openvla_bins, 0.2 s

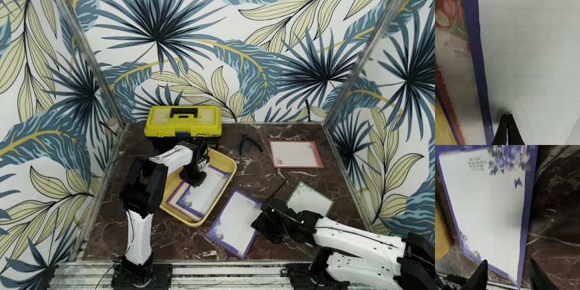R 152 315 809, -42 37 83, 75 65 9, 46. L -100 177 952, 4 65 76, 87 35 -35, 0. Camera 883, 1 -62 -78

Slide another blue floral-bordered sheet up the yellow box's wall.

130 119 115 127 129 128 136 131 130 128 126 131 127 0
